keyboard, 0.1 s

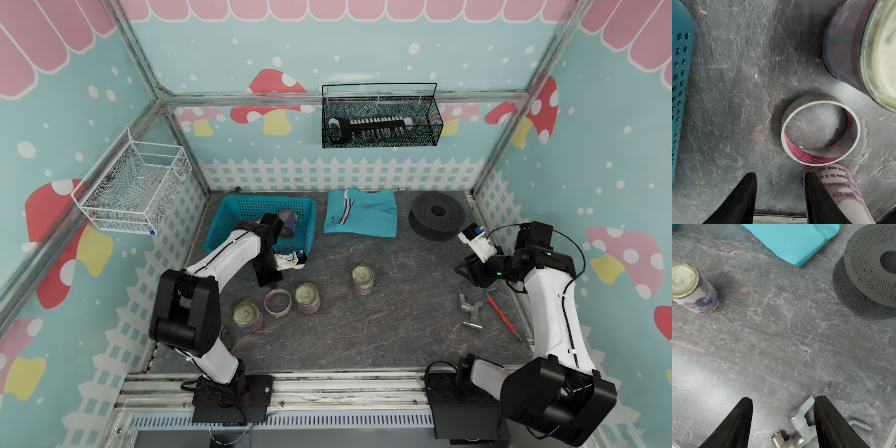R 356 673 387, -36 78 50, 81 0 58, 41. L -191 788 399, 0 100 1, 36 1 -93, 36. Camera 881, 1 79 62, 100 -1 0

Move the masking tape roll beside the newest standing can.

L> f2 x1
